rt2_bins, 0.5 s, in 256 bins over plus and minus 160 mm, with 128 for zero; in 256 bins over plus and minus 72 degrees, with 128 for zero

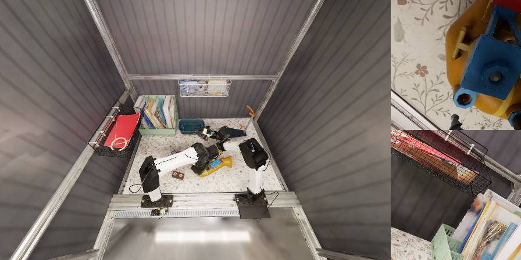R 380 49 264, 11 97 19, 84 -20 51, 22. L 149 25 155, 0 -1 -100, 77 -64 1, 15. Camera -125 54 897, 63 0 -77, -1 -100 -1

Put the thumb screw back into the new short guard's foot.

0 128 128 128 128 128 128 193 127 125 121 128 128 128 255
